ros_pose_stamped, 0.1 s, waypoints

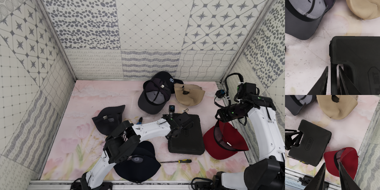R 295 -336 215, 35 13 -93, 34 -94 0, 33. L 324 -107 63, 56 -10 -82, -10 -99 6, 27. Camera -109 69 884, 63 -1 -78, 0 -100 1
right_pose: {position: {x: 0.2949, y: -0.3356, z: 0.2152}, orientation: {x: -0.967, y: -0.169, z: -0.187, w: 0.033}}
right_gripper: {position: 0.0328}
left_pose: {position: {x: 0.3239, y: -0.1070, z: 0.0630}, orientation: {x: 0.953, y: -0.040, z: 0.298, w: 0.042}}
left_gripper: {position: 0.0268}

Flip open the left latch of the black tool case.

right_pose: {position: {x: 0.2949, y: -0.3353, z: 0.2149}, orientation: {x: -0.966, y: -0.174, z: -0.187, w: 0.034}}
right_gripper: {position: 0.0319}
left_pose: {position: {x: 0.3120, y: -0.0849, z: 0.0810}, orientation: {x: 0.938, y: -0.137, z: 0.313, w: 0.053}}
left_gripper: {position: 0.0214}
